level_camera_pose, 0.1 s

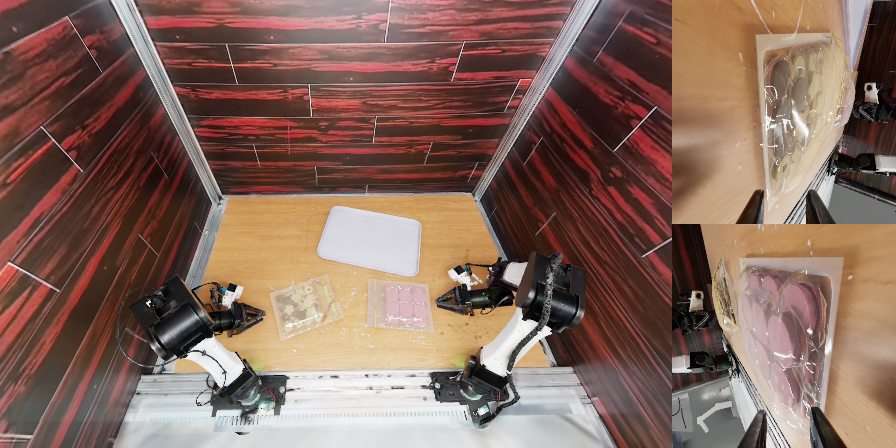R 332 833 347, -88 47 8, 46 88 -5, 24. L -232 835 306, 83 48 30, 44 -88 17, 23. Camera 885, 0 78 62, 100 0 0
R583708337412547508546588495024 L442709326583548530544412517023

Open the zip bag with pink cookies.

R580705337413548507548587495024 L446706328583548529545412517024
